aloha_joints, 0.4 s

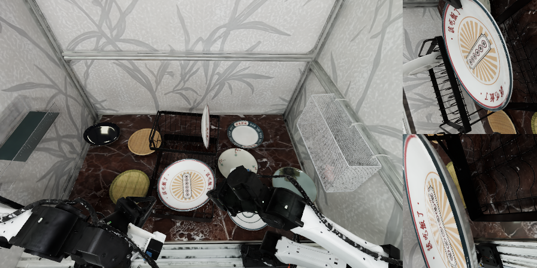R joints 57 48 55 -48 -1 90, 141 -82 260, 39 64 -66, -36 -56 -75, 5. L joints -103 56 77 -76 -47 43, 77 91 340, 63 -54 -55, -42 36 -83, 33. Camera -114 -41 887, 63 -2 -78, -1 -100 1
[-1.790, 0.980, 1.340, -1.319, -0.826, 0.759, 0.35, 0.995, 0.844, 0.968, -0.843, -0.017, 1.563, 0.05]

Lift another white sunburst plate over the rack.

[-1.790, 0.980, 1.340, -1.319, -0.826, 0.759, 0.36, 0.997, 0.812, 1.019, -0.793, -0.037, 1.545, 0.00]
